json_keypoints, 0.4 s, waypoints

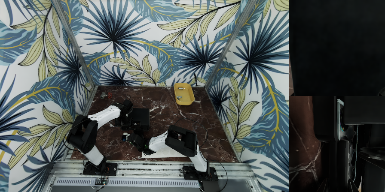R 262 102 31, 86 27 -44, 46 1 89, 25. L 270 188 65, 9 1 -100, 1 -100 0, 74. Camera -145 32 870, 66 2 -75, 4 -100 1
{"right": {"points": [159.5, 70.3, 84.5, 252.1, 101.9, 11.5, 272.4, 102.4, 51.1]}, "left": {"points": [259.4, 187.8, 184.4, 270.5, 141.7, 64.6, 269.3, 235.2, 65.0]}}

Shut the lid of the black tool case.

{"right": {"points": [158.2, 68.9, 84.8, 245.7, 100.4, 1.9, 276.2, 101.7, 61.7]}, "left": {"points": [257.0, 186.5, 169.2, 268.5, 141.3, 49.8, 267.9, 231.9, 49.8]}}
